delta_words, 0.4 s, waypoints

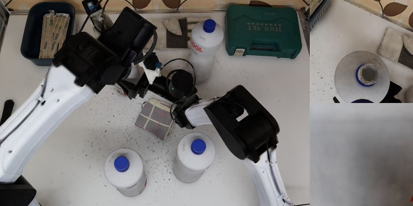R -92 719 430, -88 -13 46, 46 2 89, 90. L -97 554 389, -13 69 71, 91 -20 36, 30. Camera 854, -1 92 40, 100 1 0

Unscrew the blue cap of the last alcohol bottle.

R right 57 up 7 near 24 tipnear 2 tipright 3 open 1 L left 11 up 20 near 35 tipnear 8 tipright 16 close 16
